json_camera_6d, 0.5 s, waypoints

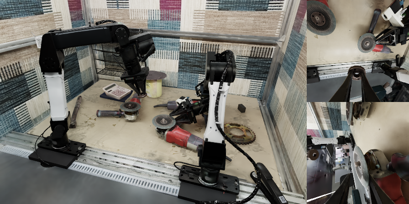R 91 68 911, -94 35 3, 32 79 53, 38. L -49 -43 828, 27 83 50, 94 -11 -32, 20. Camera 600, -1 -88 -48
{"right": {"position": [0.091, 0.068, 0.911], "rotation": [-0.159, -0.506, 0.848, 0.316, 0.787, 0.529], "gripper": 0.038}, "left": {"position": [-0.049, -0.043, 0.828], "rotation": [0.210, -0.551, 0.808, 0.941, -0.111, -0.320], "gripper": 0.020}}

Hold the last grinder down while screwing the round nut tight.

{"right": {"position": [0.141, 0.059, 0.906], "rotation": [-0.033, -0.576, 0.817, 0.376, 0.750, 0.544], "gripper": 0.042}, "left": {"position": [0.017, -0.005, 0.863], "rotation": [-0.209, -0.518, 0.830, 0.959, -0.274, 0.071], "gripper": 0.000}}
